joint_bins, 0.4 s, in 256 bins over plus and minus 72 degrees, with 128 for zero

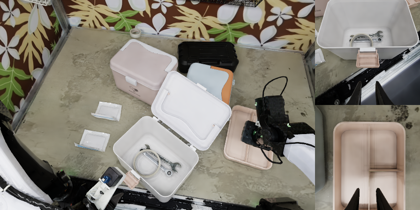R joints 12 66 35 -36 9 21, 249 -274 72, 41 -7 -91, -18 -98 0, 30. L joints -130 71 48 -76 -45 -103, -6 110 144, 61 -37 -71, -52 -85 0, 23. Camera -104 -12 755, 52 8 -85, 16 -99 0

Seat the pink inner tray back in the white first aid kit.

126 139 120 147 127 126 81 128 128 128 128 128 128 63
